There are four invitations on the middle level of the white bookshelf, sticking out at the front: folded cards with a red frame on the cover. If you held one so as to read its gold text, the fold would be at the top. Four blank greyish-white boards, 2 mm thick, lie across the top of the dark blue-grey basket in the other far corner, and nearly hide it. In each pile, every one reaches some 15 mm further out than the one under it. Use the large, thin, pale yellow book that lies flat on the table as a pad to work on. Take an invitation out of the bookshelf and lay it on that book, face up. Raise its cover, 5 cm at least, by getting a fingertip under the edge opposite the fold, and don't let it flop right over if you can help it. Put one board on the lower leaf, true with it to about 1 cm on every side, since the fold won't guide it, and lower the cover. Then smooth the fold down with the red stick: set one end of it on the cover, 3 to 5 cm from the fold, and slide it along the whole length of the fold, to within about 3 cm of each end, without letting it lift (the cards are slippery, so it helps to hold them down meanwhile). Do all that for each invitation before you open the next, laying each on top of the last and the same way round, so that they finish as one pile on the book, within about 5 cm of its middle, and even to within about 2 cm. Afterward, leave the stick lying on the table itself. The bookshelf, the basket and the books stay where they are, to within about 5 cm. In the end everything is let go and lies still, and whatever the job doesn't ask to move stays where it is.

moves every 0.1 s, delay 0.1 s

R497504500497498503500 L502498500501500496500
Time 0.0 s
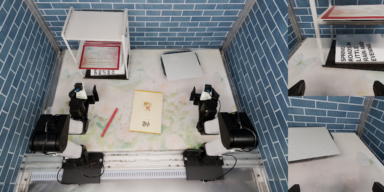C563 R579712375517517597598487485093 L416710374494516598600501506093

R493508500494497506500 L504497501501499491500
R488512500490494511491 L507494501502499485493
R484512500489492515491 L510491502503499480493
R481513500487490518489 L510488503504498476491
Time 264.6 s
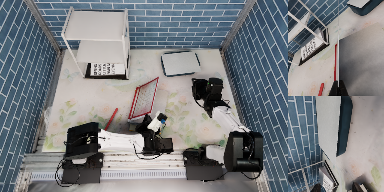C563 R563706380478551583514586451040 L500704330496534594579558482002

R518499511504510502500
R518500511504510502500
R517501510503510502500
R514500509503508501500
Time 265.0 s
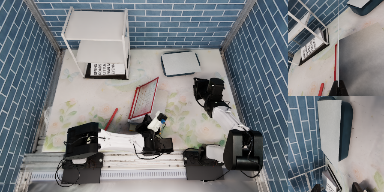C563 R566706381481550585510587451040 L500704330496534594579558482002

R511499508503507501500
R510500507502506500500
R510500507502506500500
R509500506502505500500
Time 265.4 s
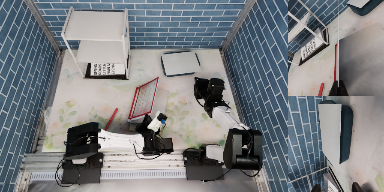C563 R567706382483549585509587452040 L500704330496534594579558482002

R508500505502504500500
R505499503501503500500
R503499502
hold
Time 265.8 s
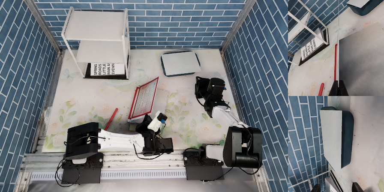C563 R569706383486548587507588453040 L500704330496534594579558482002

hold
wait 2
R496505506503499501500
R493510511506500501500
R489518518510500502500
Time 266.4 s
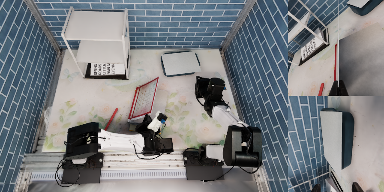C563 R569708385487547588506589454040 L500704330496534594579558482002

R486521522514500502500
R482518528519499502500
R481512532523500502500
R486496526522500502500
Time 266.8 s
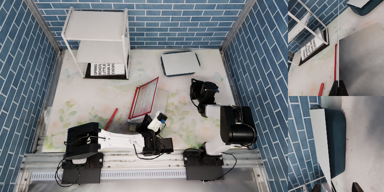C563 R565723391486542590505591459040 L500704330496534594579558482002

R486490528524500502500
R487486529525501502500
R486493527521500502500
R487490526518500502500
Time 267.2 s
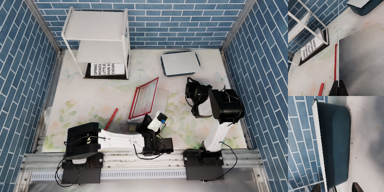C563 R562728397486529595503596471040 L500704330496534594579558482002

R490480526517500501500
R491480525515500501500
R491488518511499501500
R492494513507499501500
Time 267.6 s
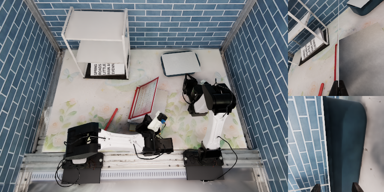C563 R560726405487515598502599485040 L500704330496534594579558482002

R492496511504499500500
R492496511504499500500
R492496511503498500500
R492500510502498500500
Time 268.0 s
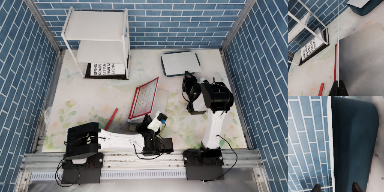C563 R560725408487511599501599489040 L500704330496534594579558482002

R492501508
R492501506
R492502503
R492503502
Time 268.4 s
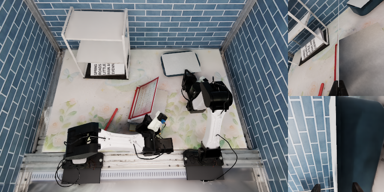C563 R560724410487510599501600490040 L500704330496534594579558482002

R493503501
R492503501
R492503501
R493502501
R496502501
hold
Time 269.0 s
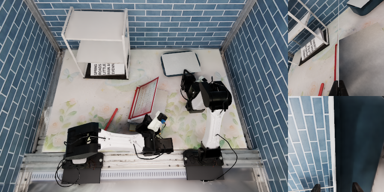C563 R558725410486510599501600490040 L500704330496534594579558482002

hold
hold
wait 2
R500501500500500500460
R500501500500500500460
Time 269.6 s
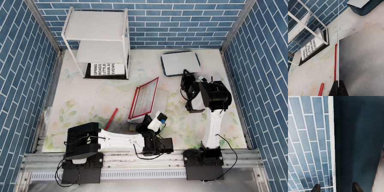C563 R558725411486510599501600490029 L500704330496534594579558482002

R500500500500500500484
R500505498
R500506498
R500506498
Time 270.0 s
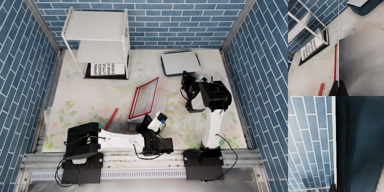C563 R558724411486508599501600493001 L500704330496534594579558482002

R500506498
R500506498
R500506498
R500506498
R500500498
R500494498
R500486498
R500479498
R501476485499494499500
R502474472499489499500
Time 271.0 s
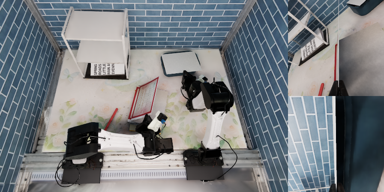C563 R558721410486512598502599488001 L500704330496534594579558482002

R503475470501487498500
R501478466501485498500
R496477464503483497500
R493475458504480496500
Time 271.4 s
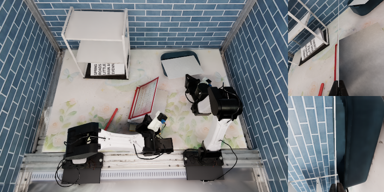C563 R560719398475517595503599483001 L500704330496534594579558482002

R492476469505483496500
R491477469507483496500
R489478466508481495500
R490477458508480495500
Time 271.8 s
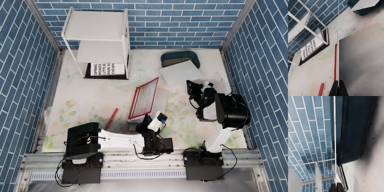C563 R559717388463520591506598481001 L500704330496534594579558482002

R491478468508483495500
R488480468509482496500
R487481465510481496500
R488482458510480496500
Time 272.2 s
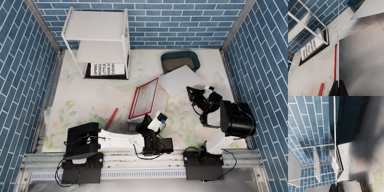C563 R557716375449521583510598482001 L500704330496534594579558482002

R484484455510477496500
R482486455510474496500
R483487463510477496500
R481490465510475496500
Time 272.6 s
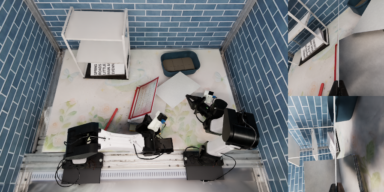C563 R554717363436521574513598484001 L500704330496534594579558482002

R477493466511472497500
R472496471510470498500
R468497476509469499500
R467495487508472500500
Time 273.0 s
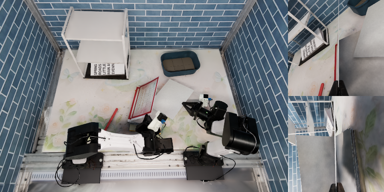C563 R548719353420521556517598487001 L500704330496534594579558482002

R468494494508475501500
R473494497507480501500
R479492500507485501500
R484489503508489501500
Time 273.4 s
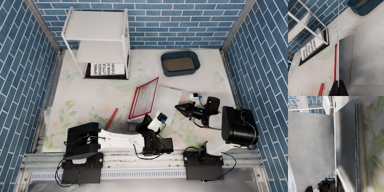C563 R538722350409521536518598488001 L500704330496534594579558482002

R487488504508491501500
R489488505508492502500
R490487507508493502500
R490487507508493502500
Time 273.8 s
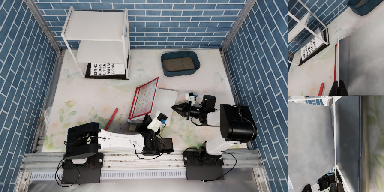C563 R534722349407522528519597487001 L500704330496534594579558482002

R489487506508493502500
R490487506507494502500
R493487506507495502500
R496487506507496502500
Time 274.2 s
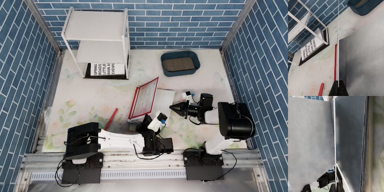C563 R531722349405521524519597489001 L500704330496534594579558482002

R498487506507497502500
R499488505507497502500
R499488505507497502500
R499488505507498502500
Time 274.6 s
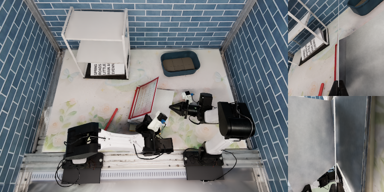C563 R531722350405521524519598488001 L500704330496534594579558482002

R499489505508498501500
R499491504507498501500
R499492503506499500500
R500494503504499500500
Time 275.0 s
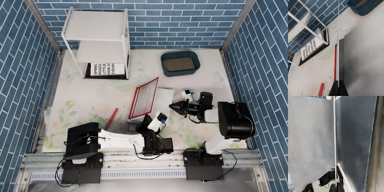C563 R531720350405519523518598492001 L500704330496534594579558482002

R500497501
R500497501
hold
hold
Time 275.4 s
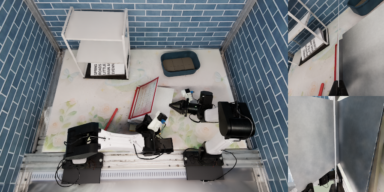C563 R530719351404518523518598495001 L500704330496534594579558482002

hold
hold
hold
hold
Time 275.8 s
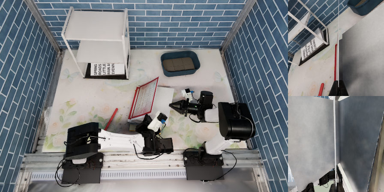C563 R530719351404519523518598495001 L500704330496534594579558482002

hold
hold
R495503503
R490506506
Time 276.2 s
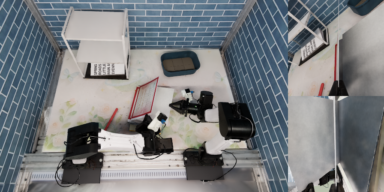C563 R530719351404518522518598495001 L500704330496534594579558482002

R487509509
R487513512
R488511512
R489508512500503499500
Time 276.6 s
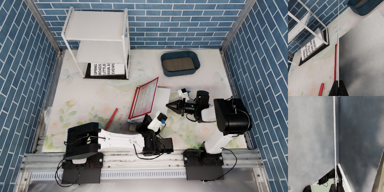C563 R526721351403518519517598495001 L500704330496534594579558482002

R493505511501504499500
R498504509500504499500
R501505507499504499514
R502505506498504499511
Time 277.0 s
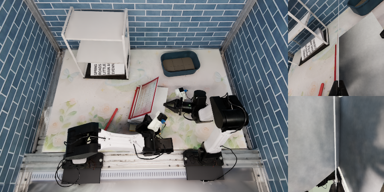C563 R523721353403518519517598497004 L500704330496534594579558482002

R502506505498503499507
R502506505498503499500
R501506504498503499500
R501504503
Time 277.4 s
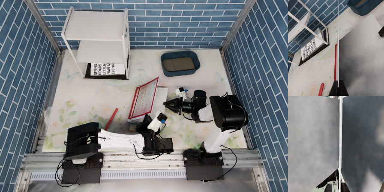C563 R523722353404518521518598496012 L500704330496534594579558482002

R501504501
R501506499498501498500
R501508497497500497500
R501509496496500496500
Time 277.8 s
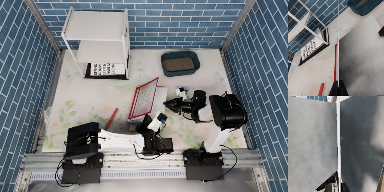C563 R524723354405520523519598494012 L500704330496534594579558482002

R501508495497499496500
R500507495498499496500
R500505494498499496500
R500504494499499496500
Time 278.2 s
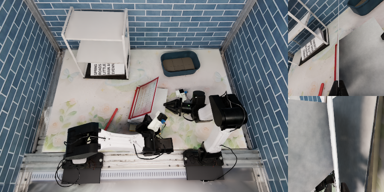C563 R524727354405524522522597489012 L500704330496534594579558482002

R500503495499499494500
R500503496500498492500
R500503497500498490504
R500505496499498488500
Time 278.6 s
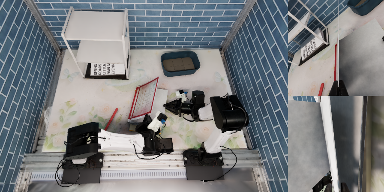C563 R524728353407530522527595487012 L500704330496534594579558482002

R500507495498498486505
R501509494497498484500
R501508494497498485500
R502508494497498486500
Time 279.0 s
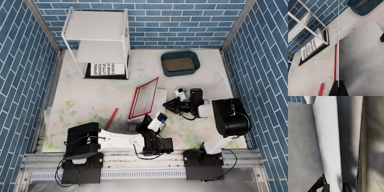C563 R524729354412543521541590487017 L500704330496534594579558482002

R501505494498498489500
R500501495499498492500
R498496497501498495500
R497494498502497497500
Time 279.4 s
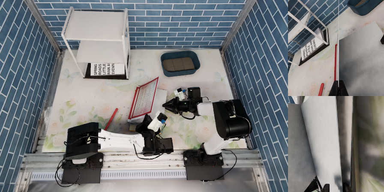C563 R524731354416551520549586485017 L500704330496534594579558482002

R498494498502497498500
R499494498502498499500
R504494496
R508494495
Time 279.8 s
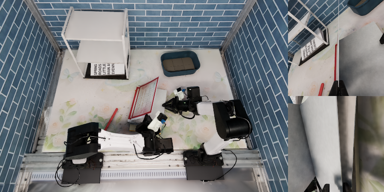C563 R524731355417552520550585485017 L500704330496534594579558482002

R514493494
R518492493
R518480491501497499507
R516467489500496498507
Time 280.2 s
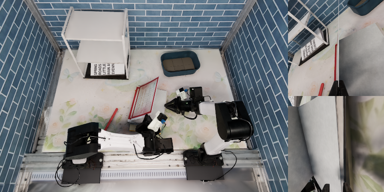C563 R528731354418554521552584485019 L500704330496534594579558482002

R508447489499495493511
R502436487496495489508
R492434482492496483510
R484440476488497480506
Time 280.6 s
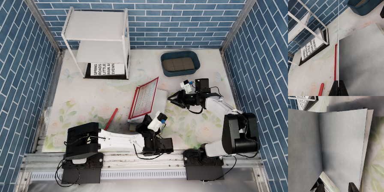C563 R529709358423559523559581493034 L500704330496534594579558482002

R472456470485499478506
R466468470483502477500
R469479472484504479500
R475486479486506480500
